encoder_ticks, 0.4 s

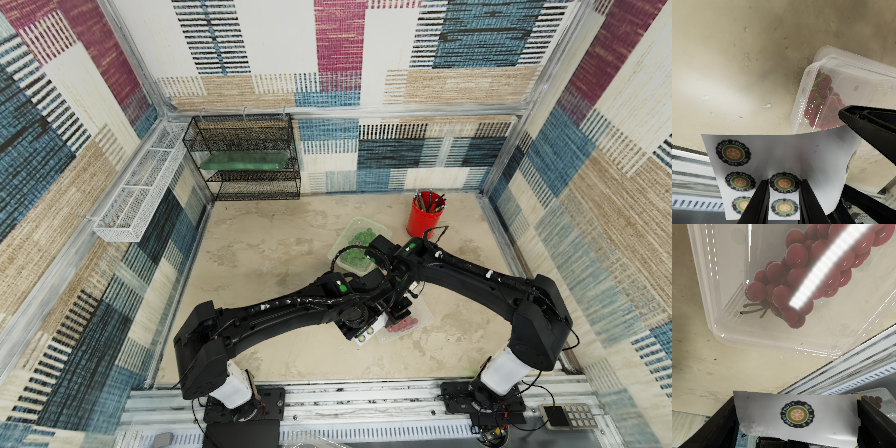R joints 45 95 75 -66 -19 100, 188 -49 126, -18 28 -94, -82 -57 -1, 75. L joints -64 90 73 -55 0 -98, 155 -6 139, 12 -27 -96, 55 -78 29, 20. Camera -111 61 879, 63 0 -78, -3 -100 -2
2555,3129,2906,1300,1837,3185,75,1320,3076,2878,1420,2050,931,20

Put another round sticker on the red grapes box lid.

2503,3101,2875,1284,1831,3125,65,1319,3041,2923,1343,2049,930,12
